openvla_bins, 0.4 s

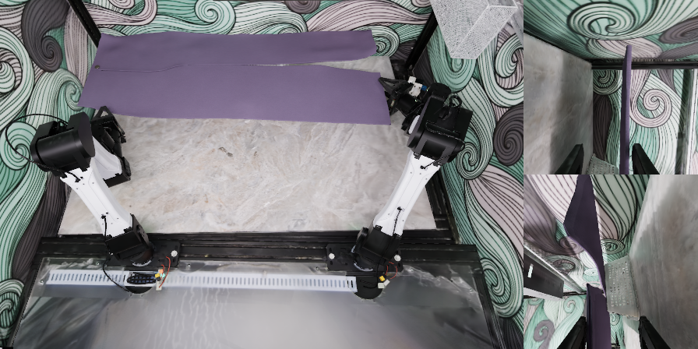R 390 -292 1004, -61 -66 44, 3 53 85, 43. L -492 -191 973, -33 -80 51, -4 -53 -85, 42. Camera 862, -2 -46 -89

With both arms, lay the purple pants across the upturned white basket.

138 137 122 129 134 138 143 133 143 116 111 129 129 143
